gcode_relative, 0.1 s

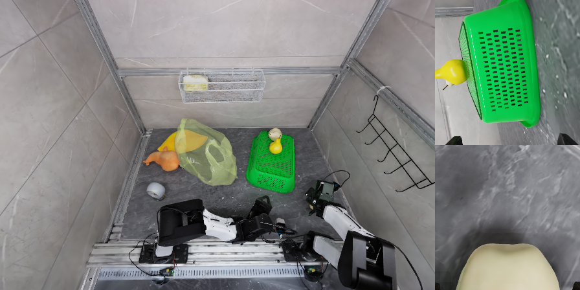R 213 -427 32, 40 -47 -79, -76 -65 0, 90. L 179 -132 105, 77 -52 -37, -30 22 -93, 68. Camera -123 76 883, 64 0 -77, -1 -100 0

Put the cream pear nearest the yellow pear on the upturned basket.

T1 G91 G1 X0.0 Y0.0 Z0.0 A0.0 B0.0 C0.0 S84.8
T2 G91 G1 X0.0 Y0.0 Z0.0 A0.0 B0.0 C0.0 S68.0
